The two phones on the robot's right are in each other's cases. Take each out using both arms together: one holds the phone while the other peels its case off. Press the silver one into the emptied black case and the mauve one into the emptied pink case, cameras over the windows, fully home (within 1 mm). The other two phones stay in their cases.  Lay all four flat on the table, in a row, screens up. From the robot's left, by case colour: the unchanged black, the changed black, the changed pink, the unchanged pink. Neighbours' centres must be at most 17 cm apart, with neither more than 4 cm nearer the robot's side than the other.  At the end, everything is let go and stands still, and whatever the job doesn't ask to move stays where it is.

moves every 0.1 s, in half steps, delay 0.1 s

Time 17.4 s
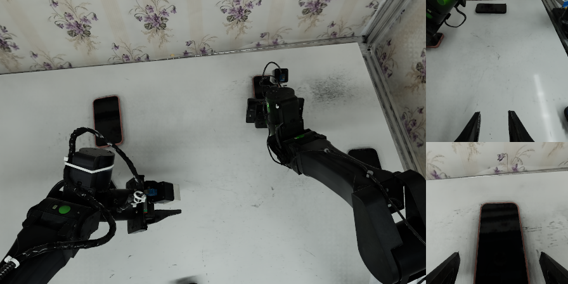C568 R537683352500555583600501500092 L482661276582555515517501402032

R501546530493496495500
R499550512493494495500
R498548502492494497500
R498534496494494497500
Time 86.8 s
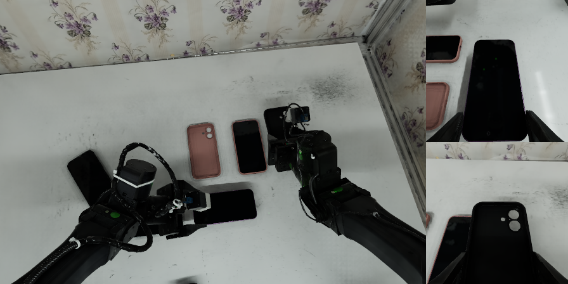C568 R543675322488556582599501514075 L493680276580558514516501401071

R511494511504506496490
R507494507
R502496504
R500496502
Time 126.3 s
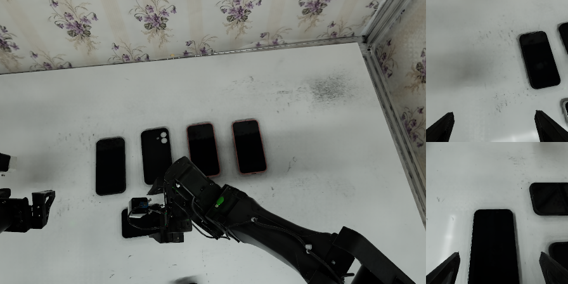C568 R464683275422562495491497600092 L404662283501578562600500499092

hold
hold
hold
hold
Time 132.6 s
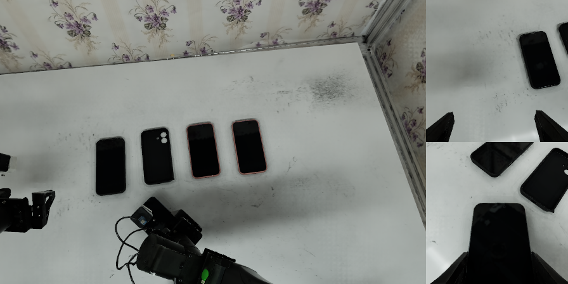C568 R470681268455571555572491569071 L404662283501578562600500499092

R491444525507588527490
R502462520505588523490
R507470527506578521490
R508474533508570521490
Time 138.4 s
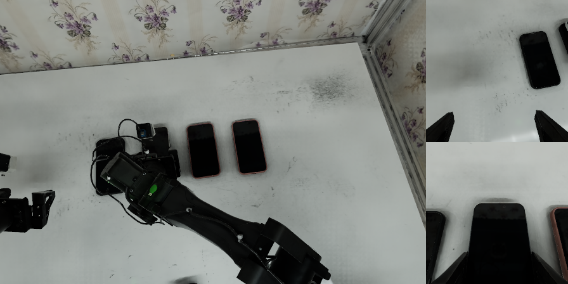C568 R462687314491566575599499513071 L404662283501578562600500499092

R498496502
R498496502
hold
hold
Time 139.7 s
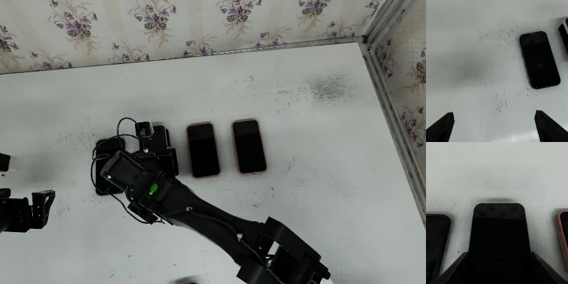C568 R460687315489564576599501513071 L404662283501578562600500499092

R509524495498500496522
R509520495498500496522
R509522493499500494516
R513526491497500492500
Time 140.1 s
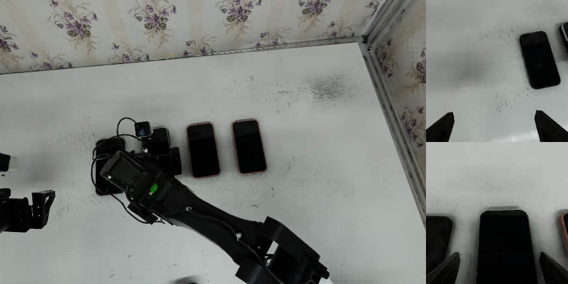C568 R459687315488563576599503514092 L404662283501578562600500499092

R515526492495500491500
R513522491497500492500
R509514495497502494500
R506510497
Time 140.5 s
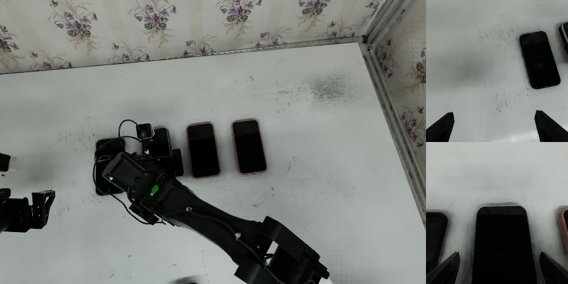C568 R461689315489564576599501514092 L404662283501578562600500499092

R504504496
R500498498
R498480500
R494466501
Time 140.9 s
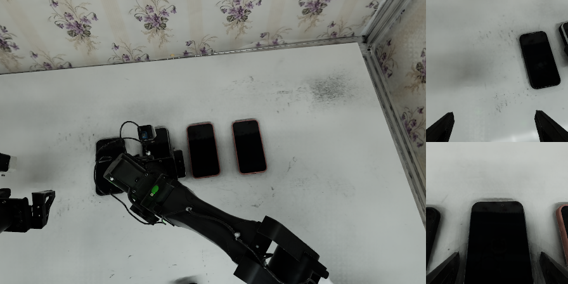C568 R462690314491566575599498513092 L404662283501578562600500499092

R494454501
R492446501
R495446491498500504500
R496442483491500505500
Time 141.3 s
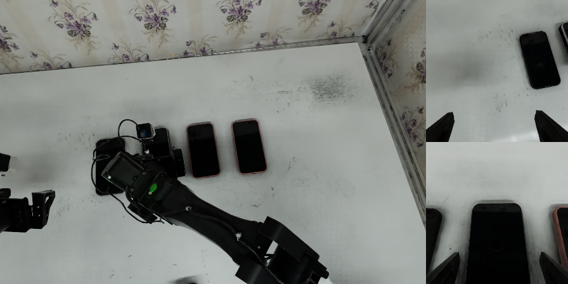C568 R462688314492567574599497513092 L404662283501578562600500499092

R497442471487500505500
R494440461483500506500
R494444465485500508500
R493446471487500511500
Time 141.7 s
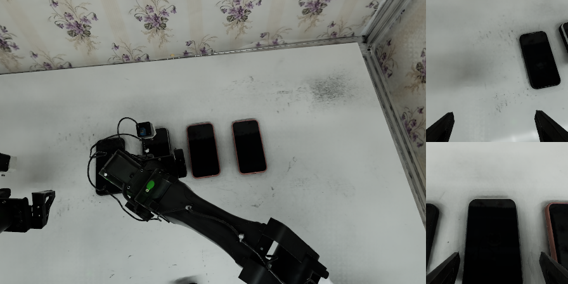C568 R464686312496571570599493513092 L404662283501578562600500499092

R488448479493500511500
R486444484496500514500
R481442488498500516500
R481444490500498516500
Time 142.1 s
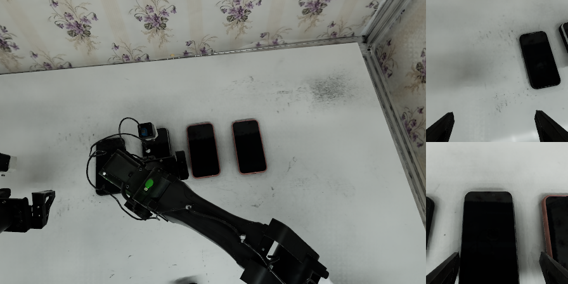C568 R466687310498574567599492512092 L404662283501578562600500499092

R481444490500498516500
R479442492502498516500
R483448492502500514500
R487464494501500510500
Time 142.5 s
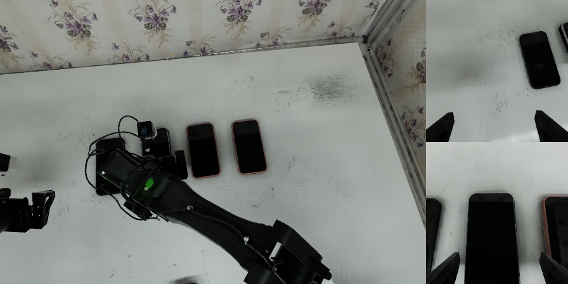C568 R465683309495574567599496512092 L404662283501578562600500499092

R491486495
R496504498
R502510498
R502510500
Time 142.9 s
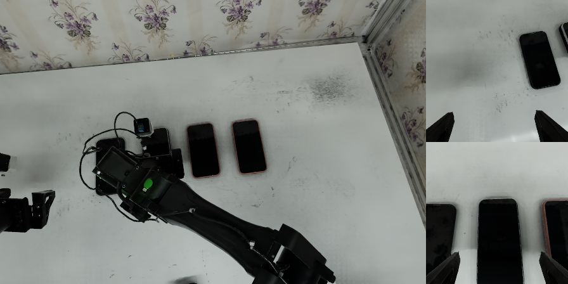C568 R463678309491574567599500512092 L404662283501578562600500499092

R502508500
R502508502
R500508502
R502508502
R502508502
R502508500
R500508502
R502508502
R502508500
R502508500
R500506500
R500506500
R500506500
R500506502500500498460
R500506502500500498460
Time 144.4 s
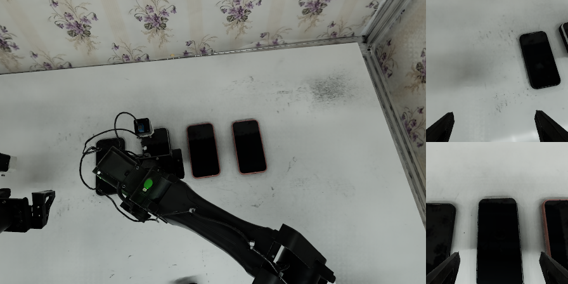C568 R463678309492574567599500512082 L404662283501578562600500499092

R499510506500500498460
R499512510500500498479
R498516518500500498489
R497520524
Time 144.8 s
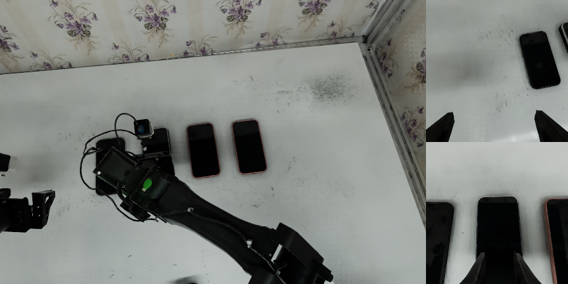C568 R462680309492574567599499512032 L404662283501578562600500499092

R497524526
R499528526
R501532522
R502534518
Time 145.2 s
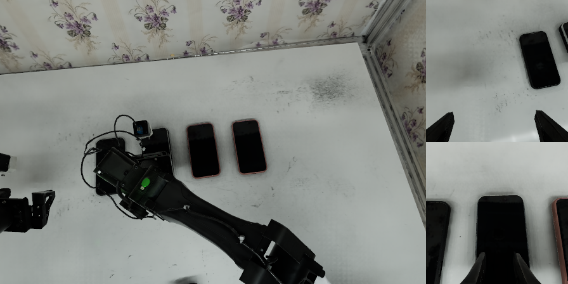C568 R461685310493574566599498513032 L404662283501578562600500499092

R501542510
R504554502
R506550499
R509554495
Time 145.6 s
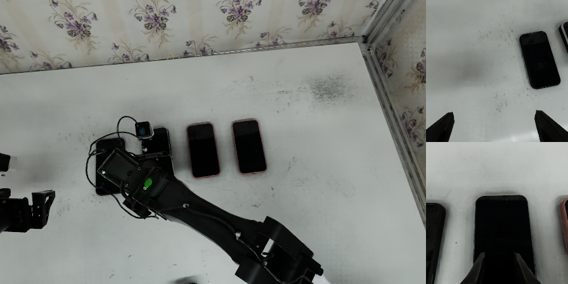C568 R460689312491573568599500512032 L404662283501578562600500499092

R511564489495498495500
R516572484491496493500
R516572480489496493500
R519572478487496492500
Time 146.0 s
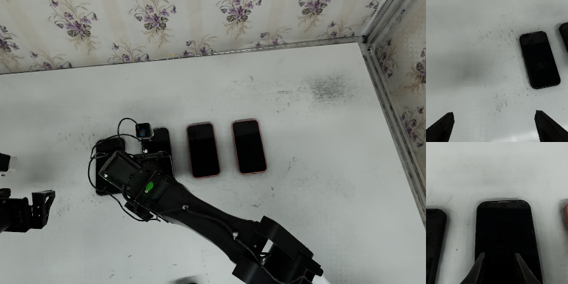C568 R460690314491568572599502511032 L404662283501578562600500499092

R519578474483494490500
R521584472481494488500
R522590470479494488500
R522594466477494487500
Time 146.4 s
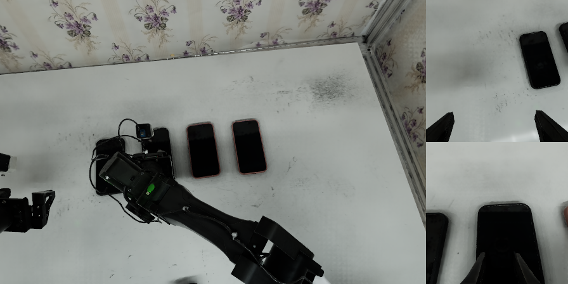C568 R459690315490566575599504510032 L404662283501578562600500499092

R524596467478494485500
R524596465476494485500
R526596465476492485500
R526596465476494485500
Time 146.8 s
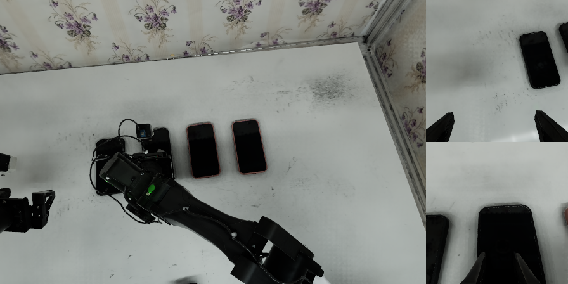C568 R459690315489565575599504510032 L404662283501578562600500499092

R526596465474492485500
R526596463474492483500
R526596463474492483500
R526596463474492483500
R526596463474492483500
R526596463474492483500
R526596463474492483500
R526596465474492483500
R526590465474492483500
R526584467474492483500
R526568469474492483500
R523550473474492483500
R523526476474492485500
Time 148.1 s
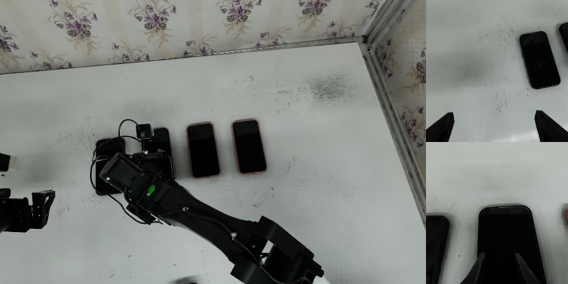C568 R459690315489565576599505510032 L404662283501578562600500499092

R520506482476494485500
R521484488481496488500
R518462498487498490500
R520442500491500493540
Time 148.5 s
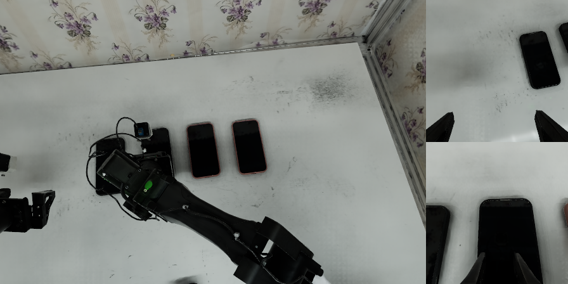C568 R459688312490571569599501513032 L404662283501578562600500499092

R522426499495500495540
R545432479495500495540
R567434459495500495521
R596430437498502500511
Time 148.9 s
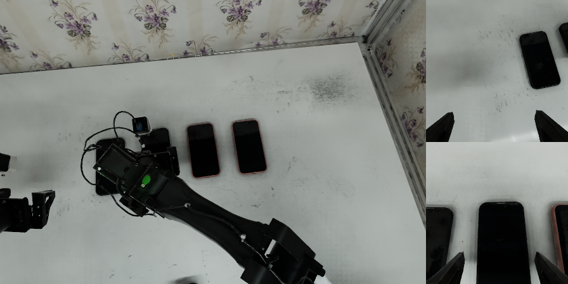C568 R463683311493574567599498513086 L404662283501578562600500499092

R603420425503504506500
R597424427507504513500
R584434437508506515500
R556448452508504515500
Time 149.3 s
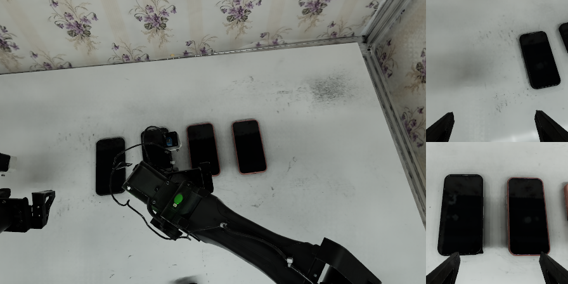C568 R482677298497577564599494512091 L404662283501578562600500499092

R541458462509502513500
R520466480507502511500
R509470491507502509500
R500470498507504509500
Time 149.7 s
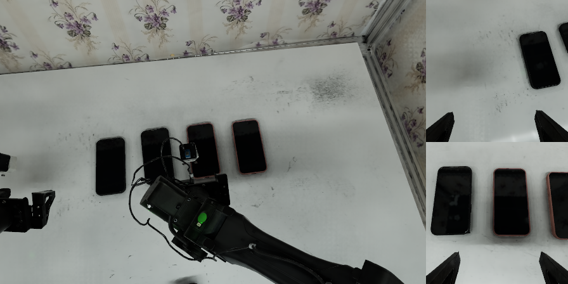C568 R489675292495576565599496512091 L404662283501578562600500499092

R502472498505502507500
R504474498505502507500
R504474498505502505500
R504476498505502505500
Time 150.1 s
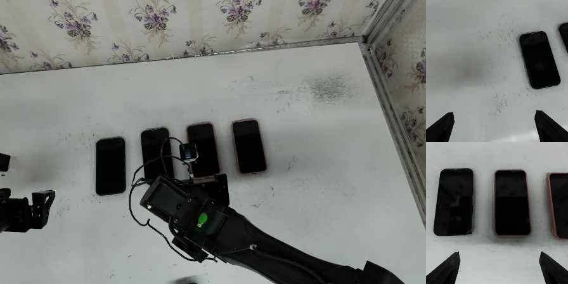C568 R488674292494575565599498512091 L404662283501578562600500499092

R502482500
R502492498
hold
R502504498
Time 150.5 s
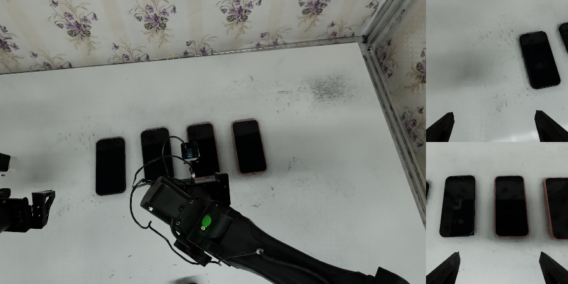C568 R488671292493574567599499511091 L404662283501578562600500499092

hold
hold
hold
hold
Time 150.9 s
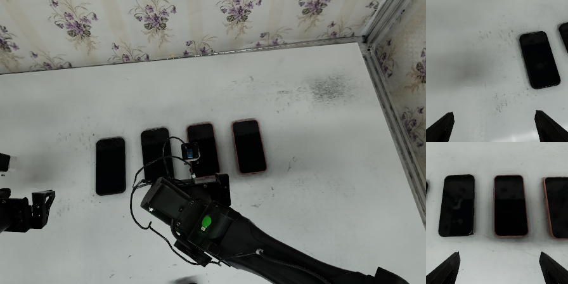C568 R489671292493574567599499511091 L404662283501578562600500499092

hold
hold
hold
hold
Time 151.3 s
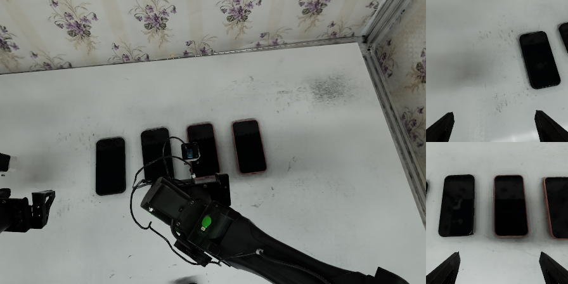C568 R489671292493574567599499511091 L404662283501578562600500499092

hold
hold
hold
hold
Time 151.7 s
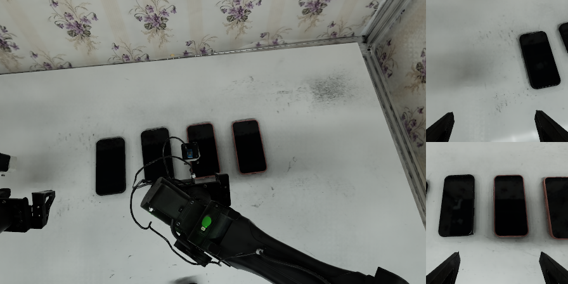C568 R489671292493574567599499511091 L404662283501578562600500499092

done
